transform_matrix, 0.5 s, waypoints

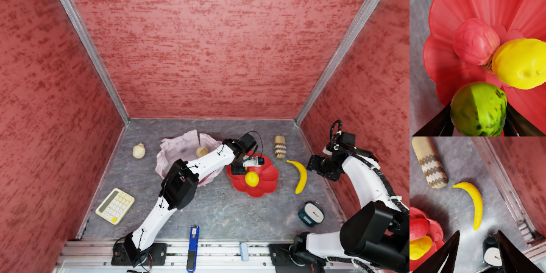R 292 -435 144, 28 -16 -95, -50 -86 0, 59. L 357 -121 62, 21 -29 -93, -97 4 -23, 65. Camera -51 59 798, 63 0 -77, 0 -100 1
right matrix: 0.819 -0.504 0.276 0.292 -0.478 -0.864 -0.158 -0.435 0.317 -0.003 -0.948 0.144; gripper: 0.059
left matrix: -0.100 -0.973 0.208 0.357 -0.956 0.036 -0.292 -0.121 0.277 -0.228 -0.933 0.062; gripper: 0.065

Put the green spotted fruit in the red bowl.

right matrix: 0.818 -0.504 0.276 0.291 -0.479 -0.864 -0.159 -0.435 0.318 -0.002 -0.948 0.145; gripper: 0.060
left matrix: -0.117 -0.974 0.196 0.354 -0.956 0.057 -0.287 -0.123 0.268 -0.221 -0.938 0.050; gripper: 0.083
